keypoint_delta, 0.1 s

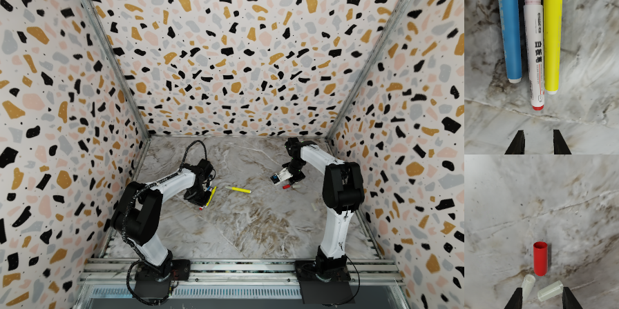R 293 813 516, 0 100 0, -39 0 92, 34. L -134 812 392, 1 100 1, 93 0 -36, 25. Camera 875, 1 77 64, 100 -1 0

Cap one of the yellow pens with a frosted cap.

R501505501502500496498500505 L500506502504500499496499502
